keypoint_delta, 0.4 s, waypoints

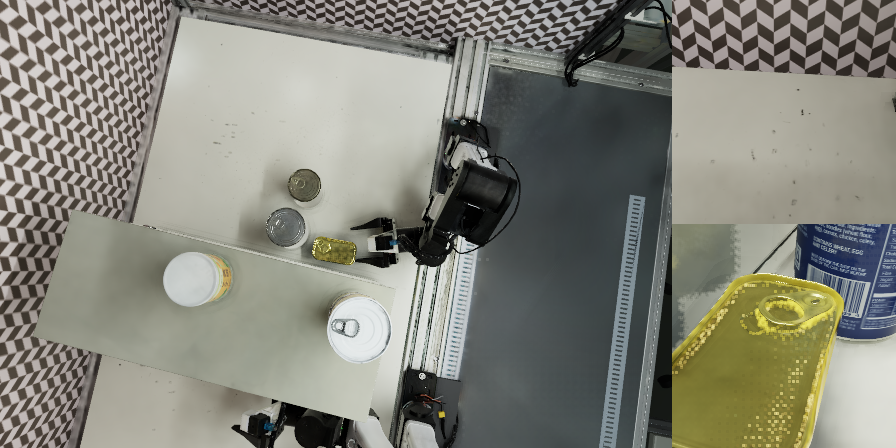R 43 1008 52, -97 22 -7, -9 -8 99, 68. L -202 918 -280, -98 16 9, 10 0 100, 95. Camera 1038, -1 100 10, 100 1 0

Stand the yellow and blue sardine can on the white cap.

R489500491502487485495498494 L500500500500500500500499500
